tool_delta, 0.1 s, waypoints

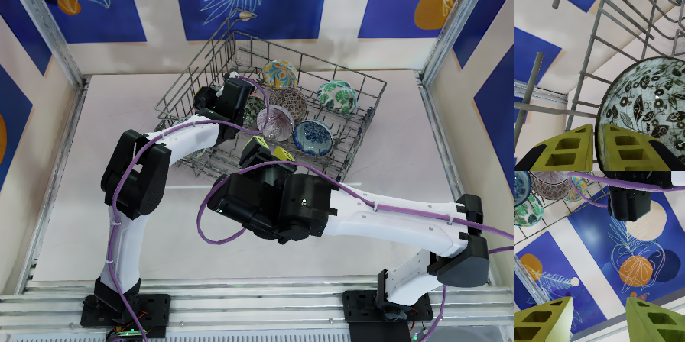R 18 583 404, 0 27 96, -83 -54 16, 35. L -153 775 712, -47 35 81, 61 79 0, 5. Camera 938, -1 86 52, 100 1 0

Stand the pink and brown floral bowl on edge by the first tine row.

R501499500500500499501 L514496489512502521495
